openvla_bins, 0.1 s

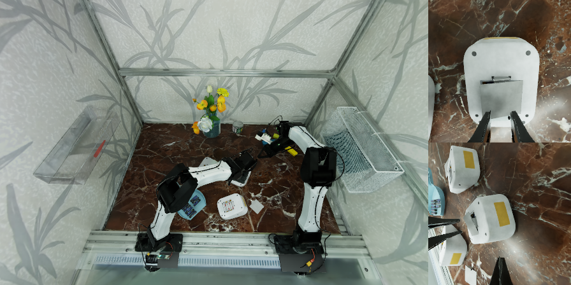R 248 75 942, -65 53 54, 59 -10 80, 0. L 125 168 916, 21 23 95, 89 36 -28, 22. Camera 892, 0 -62 -78

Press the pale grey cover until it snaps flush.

128 128 128 128 128 128 0 128 128 128 128 128 128 59
